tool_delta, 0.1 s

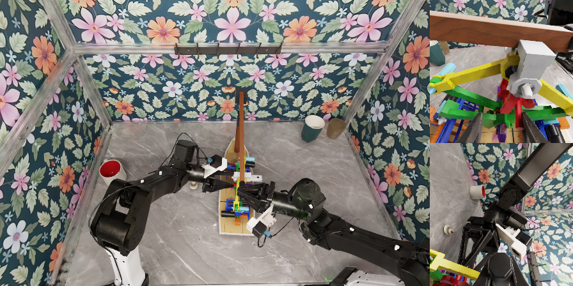R 80 669 351, -95 6 32, -4 -100 9, 18. L 51 741 439, 97 24 -6, -7 5 -100, 45. Camera 900, 0 78 63, 100 0 0

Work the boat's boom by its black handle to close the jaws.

R502514502497503505487 L501497500502499502501
